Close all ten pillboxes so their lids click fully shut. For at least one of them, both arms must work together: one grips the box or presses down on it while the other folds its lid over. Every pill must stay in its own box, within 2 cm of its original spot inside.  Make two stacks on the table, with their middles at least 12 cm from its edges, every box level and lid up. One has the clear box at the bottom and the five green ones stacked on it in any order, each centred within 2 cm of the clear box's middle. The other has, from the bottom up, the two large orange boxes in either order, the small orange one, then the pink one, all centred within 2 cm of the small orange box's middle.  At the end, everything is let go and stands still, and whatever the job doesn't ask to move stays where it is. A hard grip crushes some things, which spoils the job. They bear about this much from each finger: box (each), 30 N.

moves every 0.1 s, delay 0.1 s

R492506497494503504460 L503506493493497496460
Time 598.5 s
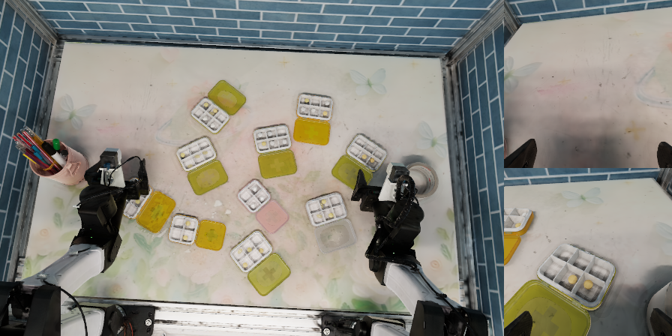C577 R584722300509551585599500489093 L419723308495538592600508502094

R484513495487507508460 L506512485487495492460
R471512495482510511460 L510509480483491488460
R464507498481513512474 L514501480483488486472
R476504497485512509483 L509497487487489489481
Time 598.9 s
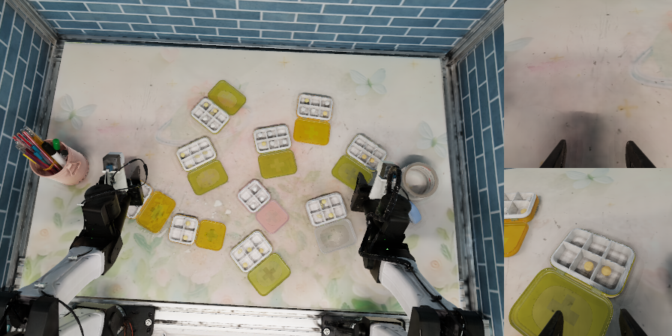C577 R576725300507561579599506487037 L422726303495550587600502505039

R478508492484515506500 L507499485486487491495
R476511489481516504500 L507503481485486492500
R473507492483515503500 L508500482486486493500
R471506495485515500500 L509497482488485494500
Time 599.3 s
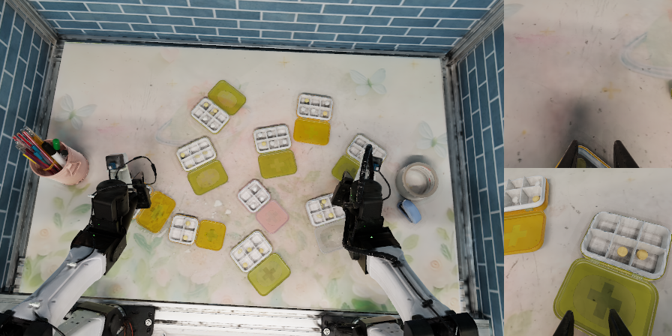C577 R565725300508572569597510478027 L427727299493562578599494513028

R473510492484517497500 L508496481487482495500
R475511491484516495500 L508496482488482496500
R474506495488514494500 L508496482489481497500
R475503497492512492500 L507498481490480499500
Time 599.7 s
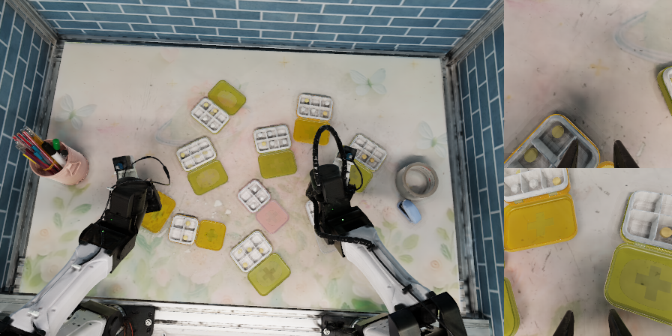C577 R551726301514580558594507468027 L433726294489572569596490525028

R472503499493510491500 L508500479490480501500
R470502502496506493500 L509503478491479503500
R474500504498504494500 L507503479492479505500
R481499504500502495500 L504502482494480506500
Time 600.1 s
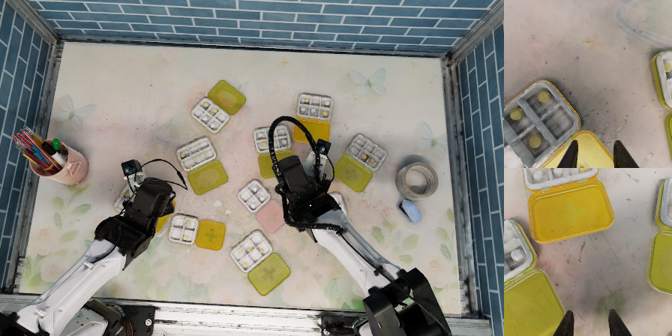C577 R537726303520582554593501463027 L441727288480579558591493540028

R484499504500501496500 L500500485496482506500
R492500502500501496500 L500499490498487506500
R499500500499501496500 L502498493500491506500
R503501499499502496500 L503497496500494505500
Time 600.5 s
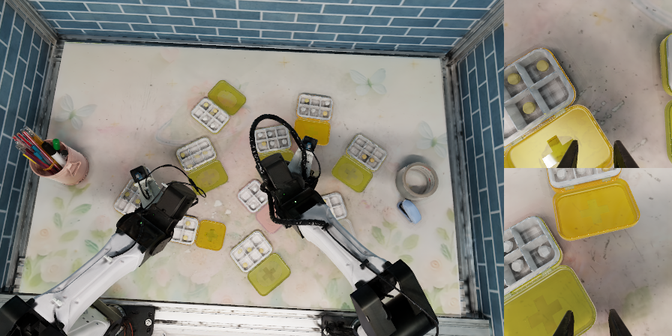C577 R532725304520582554593501464027 L444728284472581552587497550028

R504500499499502496500 L502497498501496505500
R503500500500502496500 L501496500501497504500
R503500500500502496500 L502496500501498505500
R502501499500501497500 L503496500501498505500
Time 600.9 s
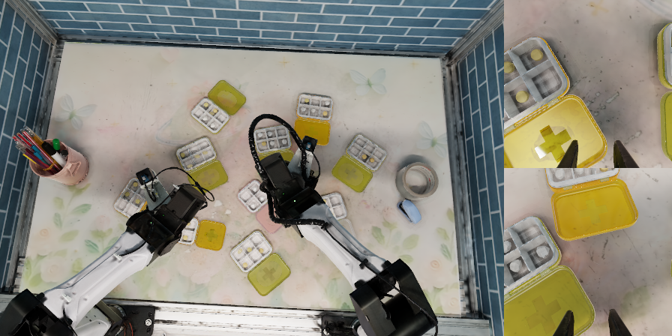C577 R533725304521582554593500463027 L447729283471581551586498551028

L504496500501498505500
L500495501501498504500
L496495501501498504500
L494495501502497504500
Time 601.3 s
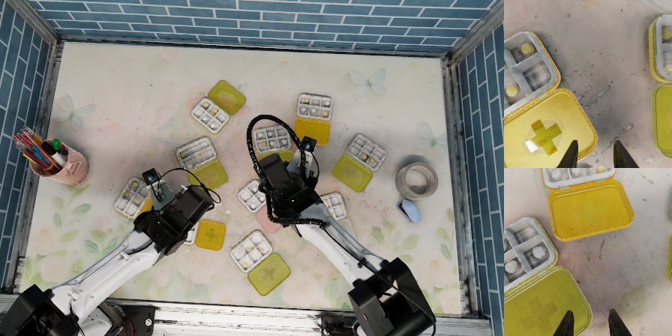C577 R533725304523581554593498463027 L449729283471581551586499550028

L494495501502497504500
L494495501502498504500
L494495501501498504500
L496496501501499504500
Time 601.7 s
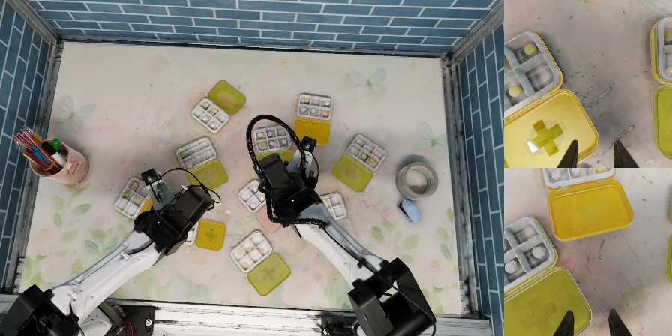C577 R533725304524581554593498463027 L449729283470580551586499551028

L497497501
L498499500
hold
hold
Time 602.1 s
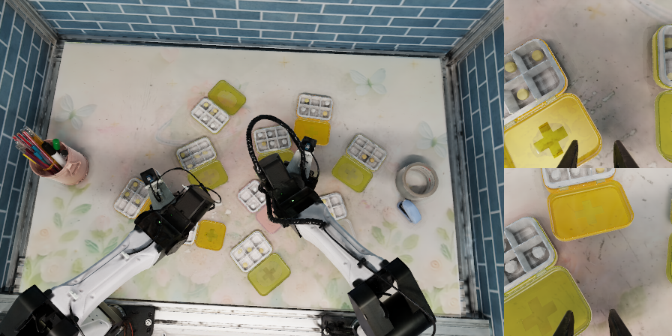C577 R533725304524581554593498463027 L448728283467579552585502552028

hold
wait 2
R499507502 L502506502
R499511504 L503511504
R499513505 L504513505500501499500
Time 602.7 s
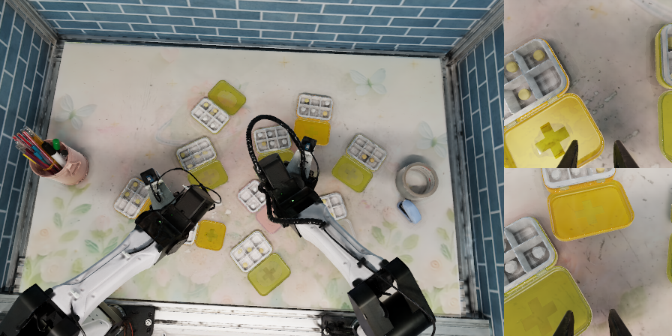C577 R533726305524581554593498463027 L448729283466579551585503552028

R499513504 L504512505
R500511503 L503510503
R501510502 L501511501
R501510500 L499512499
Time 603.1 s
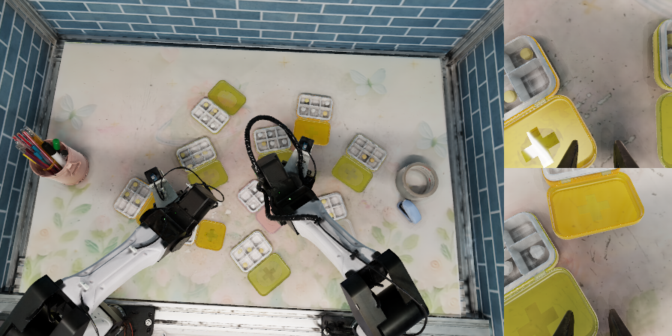C577 R532729306524581554593498463027 L449731285467579552585502552028

R502511499 L498513499
R503512499 L498513499
R503511499 L499512498
R503509499 L499509498
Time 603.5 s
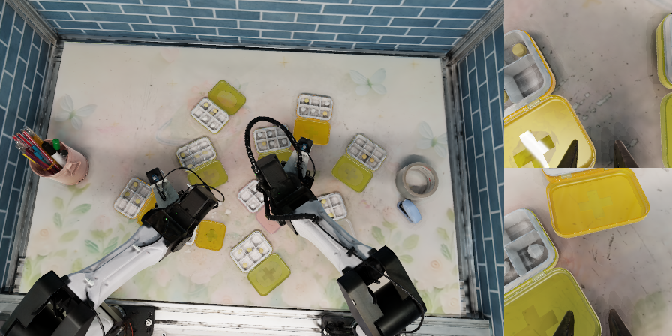C577 R532732306523581554593498463027 L449734285467579552585501552028

R502506499 L499507498
R502504499 L498505498
R503504498 L497505498
R503504498 L497506497
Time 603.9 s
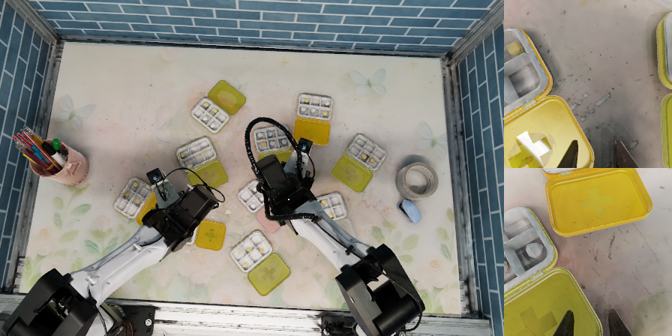C577 R532732306523581554593498463027 L449734285467579552585501552028

R503504498 L497506497
R503504498 L498504497
R502502499 L500502499
hold
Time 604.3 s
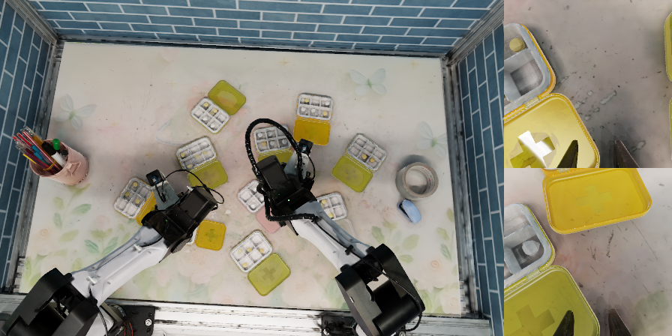C577 R533733305523581554593498463027 L449735284467579552586501552028

hold
hold
hold
R500500500499500500478 L500501499499501500478
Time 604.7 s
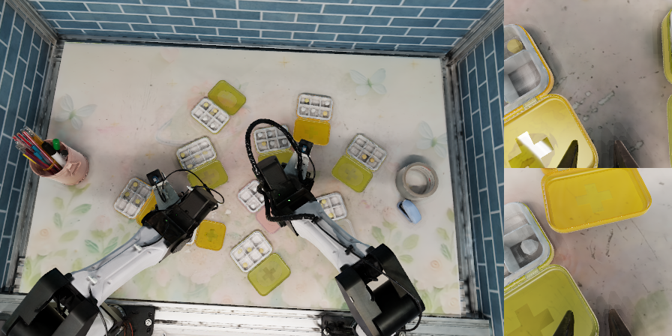C577 R533733305523581554593498463027 L449735285468579552586501551028

R500500500500500500478 L500501499500501500478
R500500500500500500492 L500500500500501500489
hold
hold
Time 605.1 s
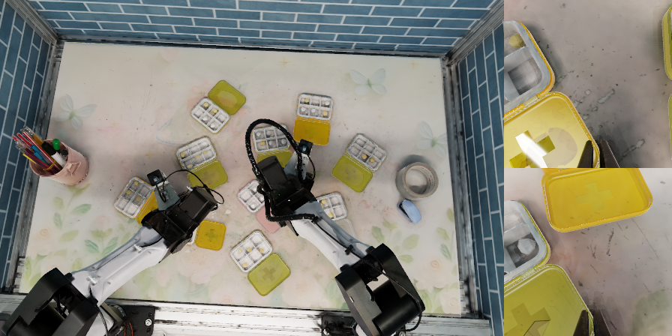C577 R532733305523581554593498463004 L449736284468579552586502550006

hold
L500499500500500500505
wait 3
R502500498494494498500 L504499496495503494500
R503501495489488497500 L508499492489506489500
R507498496485483495500 L510495490485508483500
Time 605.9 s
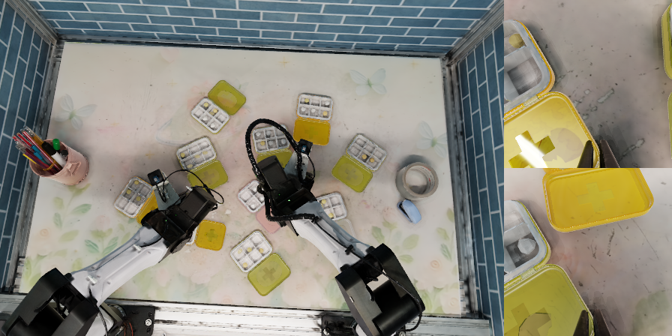C577 R532733305523581553594497465004 L449736284470580551587501549006

R510496495481480495500 L512491489483509479500
R512492494480478494500 L512489489482509477500
R513490493479477493500 L512487490482509476500
R512488493480477492500 L512486490482509475500
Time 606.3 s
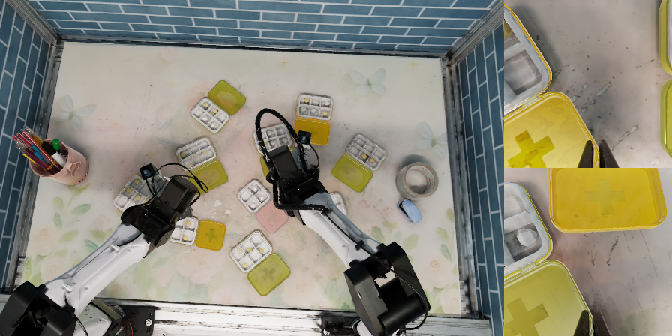C577 R536733307518588544598489482004 L449733283487590541588492546006

R510487493480476491500 L512484491482509475500
R509487495481476491500 L512483492482509475500
R507489497481477490500 L512482492483510475500
R507492498482477490500 L511482493483509476500
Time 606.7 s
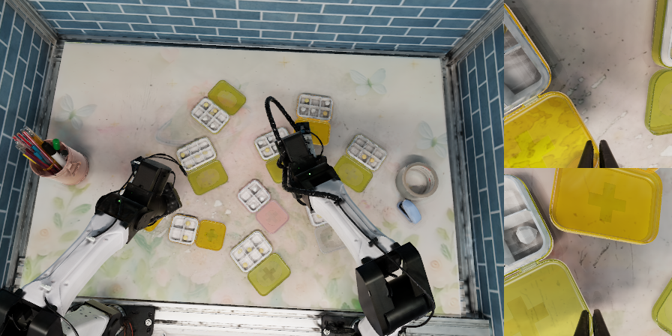C577 R540728309518593532597478508003 L449728283512596525586477545006

R507493498482478489500 L509484494483509477500
R507492498483478488500 L507486496482509477500
R506491500484479488500 L506485496482508477500
R505491501485479487500 L506485497482508477500
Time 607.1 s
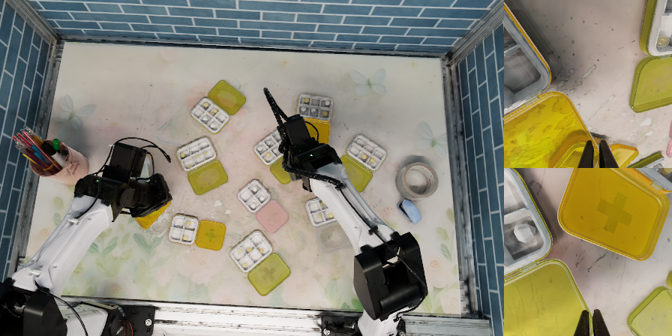C577 R540726311522595524592472528003 L449724283530595511583469545006

R506491501486479486500 L506483497482508477500
R507491501487479485500 L505484497482507477500
R506490501488480484500 L504484497481506477500
R505490501489480483500 L503485498481506478500
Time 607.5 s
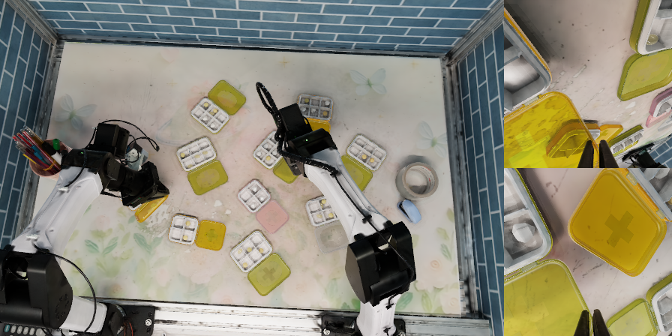C577 R540724316530594519579465550003 L447721286549587493578459547006

R503490501490480483500 L502486500481505479500
R500490500490479482500 L501491505485503483500
R497490500491479482500 L500495509488501487500
R496491501492479481500 L502496505492500491500
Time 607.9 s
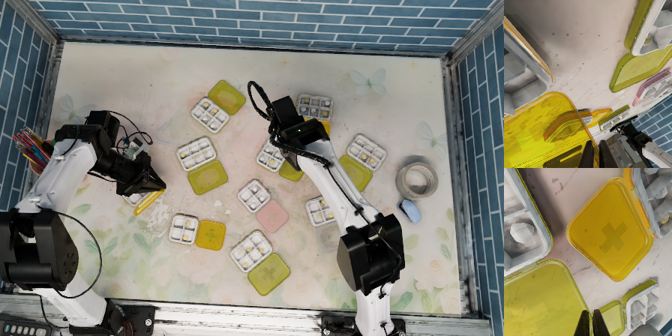C577 R540722319539590519565459564003 L446720290560578481574455550006

R496491500493479481500 L503497502495500494500
R495492500495480482500 L503498498497500496500
R494492500496481482500 L503498498497499496500
R493494498497484486500 L503498499497499497500
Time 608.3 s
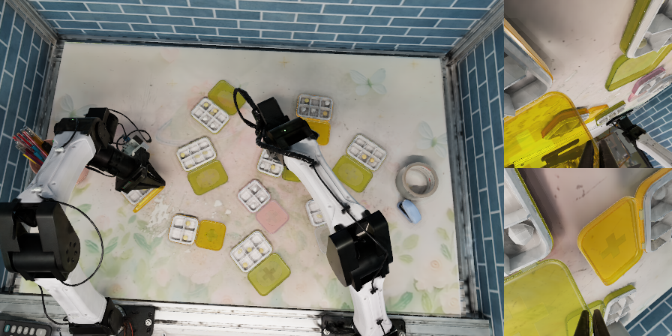C577 R537721320548585523544454577003 L446720291562575478573454551006

R492496496497488489500 L503498499497499497500
R495497497498493493500 L503498499497499497500
R498498497498496495500 L503498499497499497500
R500499497498498496500 L502498499
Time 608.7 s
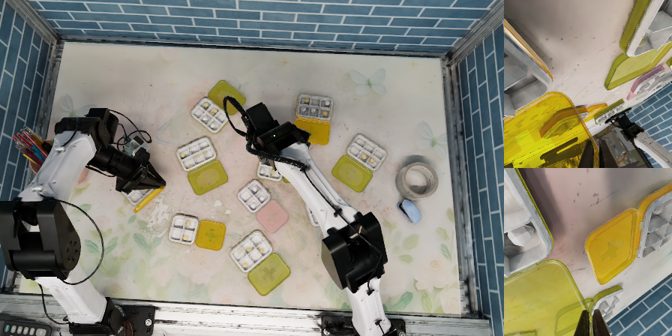C577 R534720320552581528531452582003 L446719290564573477572454552006

R500499498499498497500
R500499498499498497500 L500499500500500500522
R500499497499499497500 L500499500500500500522
R500499497 L500499500500500500514
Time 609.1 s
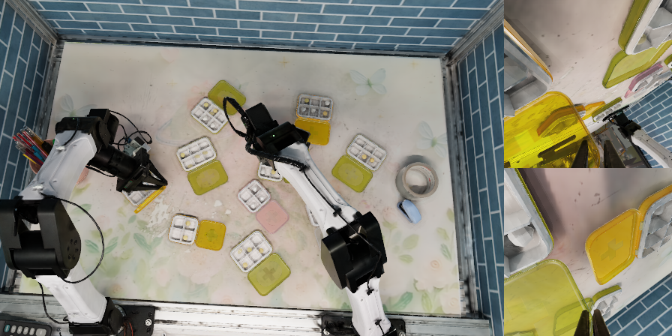C577 R534720320553580528530452582003 L446719290565572476571453553020

R500499497
R500499498
hold
hold
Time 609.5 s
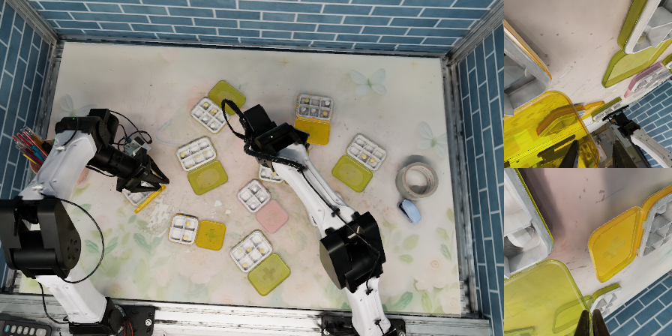C577 R534720319554579527528452583003 L447719290565572476571453553026

hold
L493498507
L487495513
R499500501500500501524 L484490516
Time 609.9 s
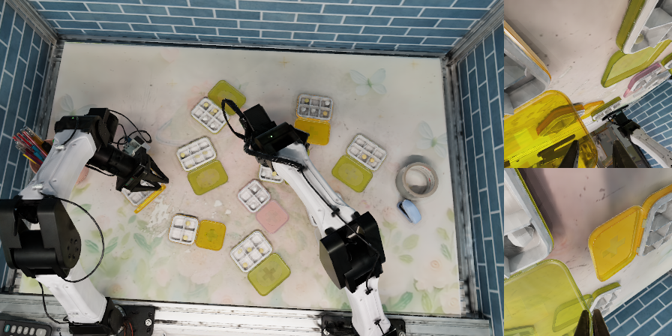C577 R534720319555579527528452583003 L446718292566572477571453553026

R499500501500500501524 L484486511
R499500500500500501513 L490485500499499505500
R500501500 L495486493499498510500
R491498500 L500488486502495516500
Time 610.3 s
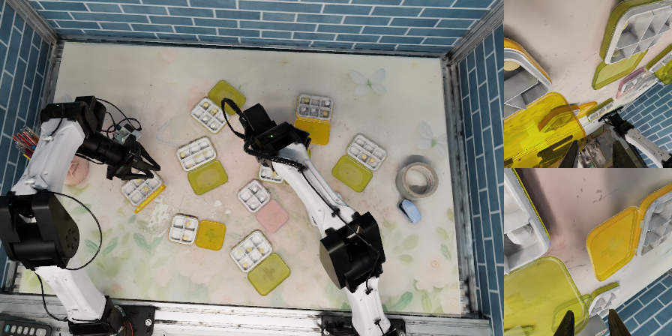C577 R534719320554579528528452583026 L442715297566572480569452553026

R483494501 L502484484506492522500
R479487501 L505483483510490525479
R481483497 L506487486513488527479
R493483493497499503500 L504495487513486528490
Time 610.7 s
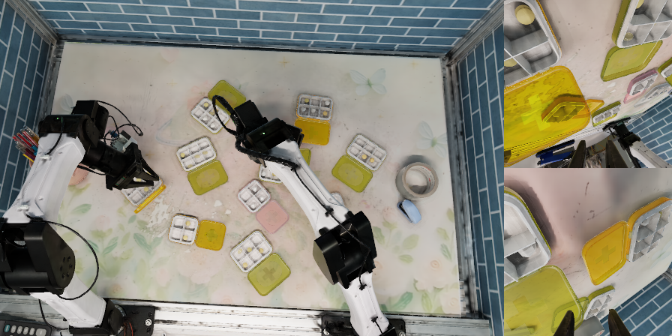C577 R528716322553579530528451583026 L444710290554583485574462555009

R503485491496497506500 L503501488513485528500
R511489490493494511500 L502502490513484528500
R514483490494491517500 L502501491514484528500
R518476494496490523479 L501501492516483528500
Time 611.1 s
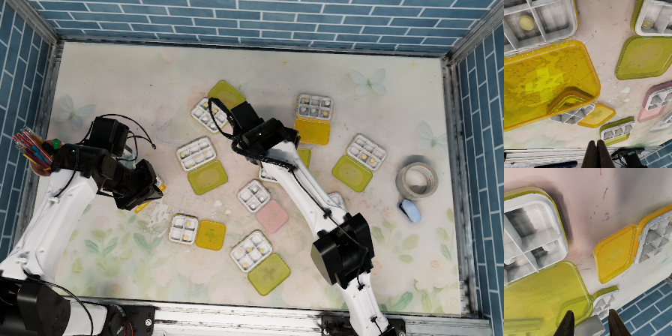C577 R529717318548584524526460588026 L448710281529596497578478559002

R519475496498489527479 L500502493517483527500
R516480496498487528491 L498506495518483527500
R514487494497486527500 L496510499519482526500
R511491493496485527500 L493515504519482526500
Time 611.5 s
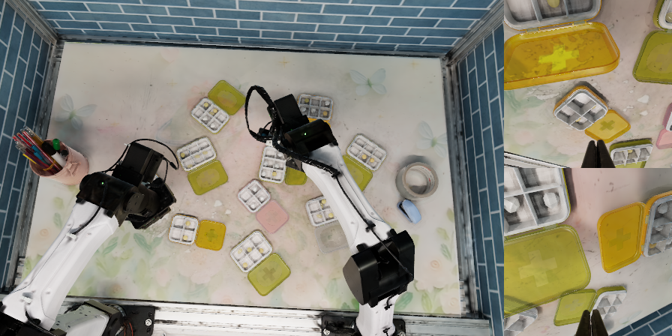C577 R539712315527594522528471592001 L452713274504600507577492563002

R511492492496484527500 L491517508520483525500
R509495493497484528500 L490516512520484524500
R508497492498484528500 L491518513519486522500
R502502493498485528500 L491521514516489517500
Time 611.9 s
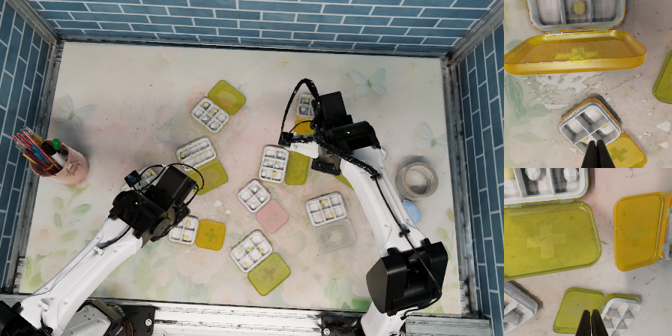C577 R546714313507599515524484596001 L452718272483597516573501569002

R496506494499485528500 L491522513513492513500
R491509496499485528500 L488521514511494508500
R489513496498485528500 L487520514509496506500
R490516498497487526500 L490513512508497504500
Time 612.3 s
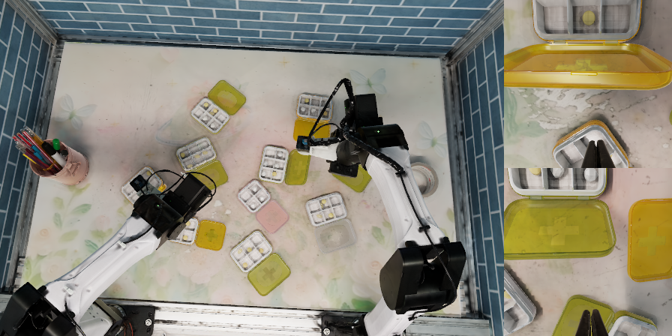C577 R548718311483598511517492598001 L450726273472594520569505572002

R491522497496488524500 L493505512508497503500
R490520498497492519500 L495500511508498502500
R489514499500495514500 L494500510507498503500
R489509500501497510500 L494500508506498503500
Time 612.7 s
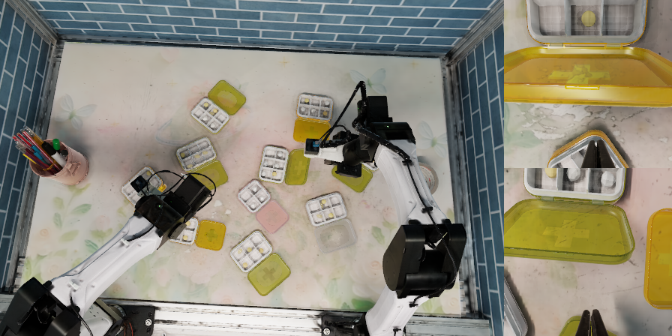C577 R548726311466594503510500600001 L450728274471593521568504573002

R491506499501498508500 L493500508506498503500
R492507498500499507500 L494500506505498503500
R492509496500499506500 L496499504504498502500
R491510495499499506500 L498498503503499501500
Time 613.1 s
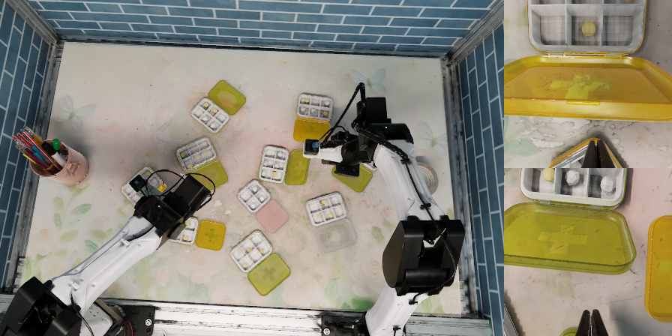C577 R547728312464593504508499600001 L448729276469592525567503574002

R491510495499499506500 L499499502
R490508496499499506500 L500499500
R490505496499499505500
R491503496499499505500
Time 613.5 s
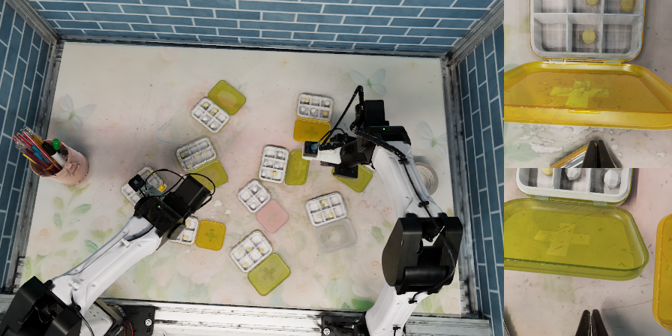C577 R546731311463593504508499600001 L448729277468591526567502574002

R491502496499499505500
R492501495499500505500
R492501495499500505500
R492501495498500505500
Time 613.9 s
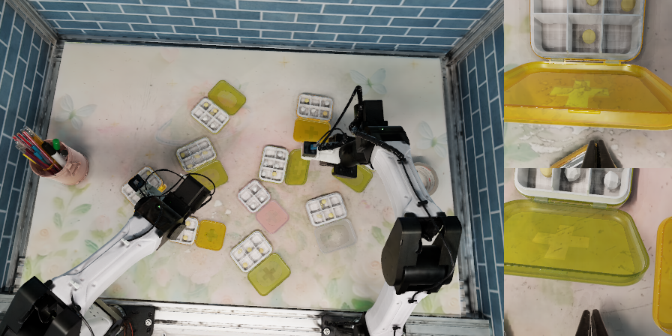C577 R546731311463593504508499600001 L448729277468591526567502574002

R493500496499500505500
R495499498500500504500
R497499499
R499498500
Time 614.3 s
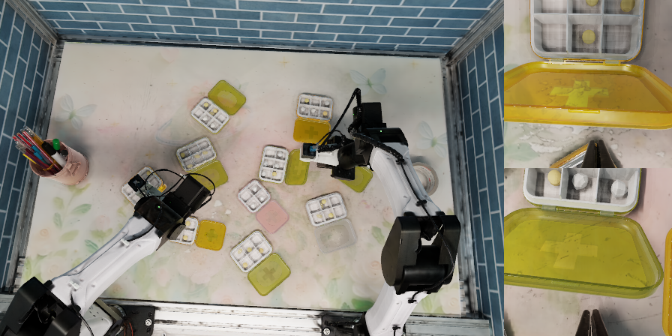C577 R544732310459591503507500600001 L448728277468591526567502574002

R500498501
R501498501
R501499501
R501499501
R501499501
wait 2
R501499501
R495499502 L496499504
R488499503 L492498509
R484498504 L489497512
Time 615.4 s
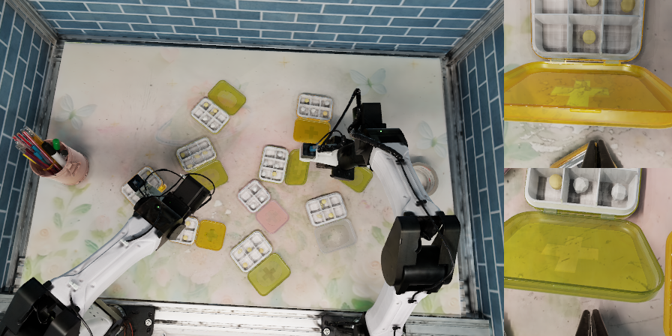C577 R543732310458591503508501600001 L447728277468591526567502575002

R482497505 L488495515
R486492506 L492491515
R490488507 L495488515
R492487507 L497485515
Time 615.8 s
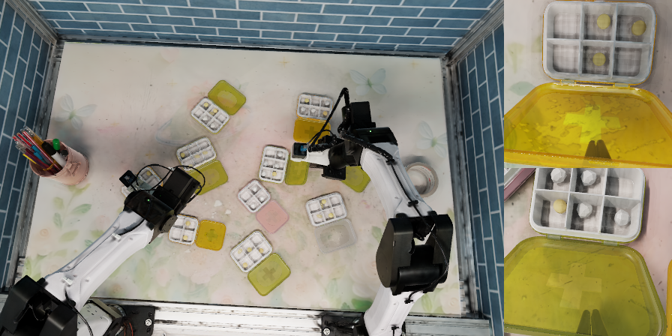C577 R538731311458591502507500600001 L443728279467591524565504576002

R493486504 L497484514
R491486502 L495485514
R491485502 L494485514
R490485502 L493487515
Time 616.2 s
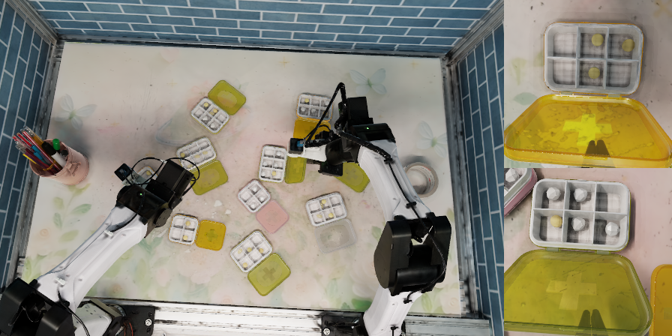C577 R535727312458591503507500600001 L441725282468591525566503575002

R490485502 L493488515
R490486501 L491490518
R490486501 L489491520
R489487502 L485495525
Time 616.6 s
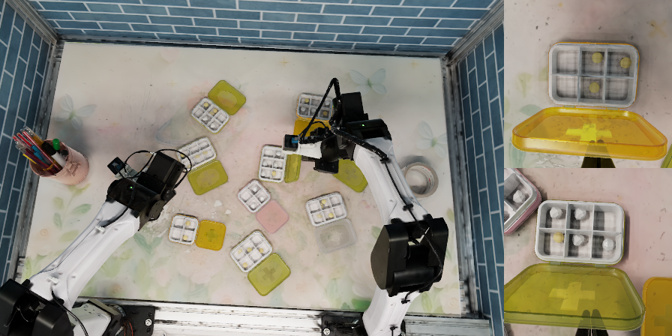C577 R531723313458590503507500600001 L437722286468591524565503576002

R488488502 L482499528
R485492503 L481509530
R482495504 L482518531500503500500
R476500506 L487525529500504500500
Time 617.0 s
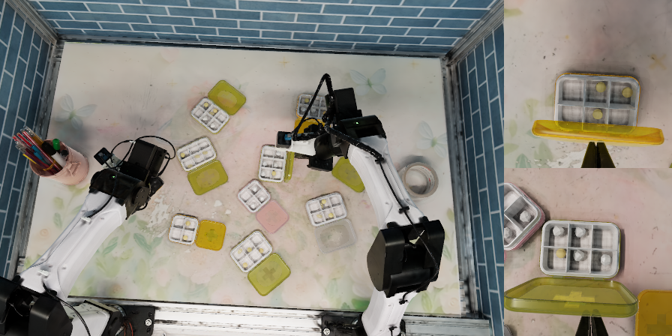C577 R527719314457590504507499600001 L430722291467592523564504576002

R472506506498501497500 L492527526501504499500
R472516506497501497500 L497525522502504499500
R476521507498501497500 L499522517502503499500
R483520508499502497500 L500520512
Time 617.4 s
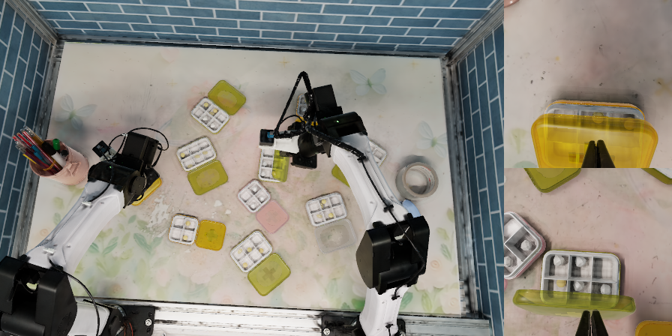C577 R516721314457590501505501600001 L427728296468592524566503575002

R489519509500502498500 L500517509
R492516510502502498500 L500514507
R493515510502502498500 L500510506
R494514509502501498500 L500509506
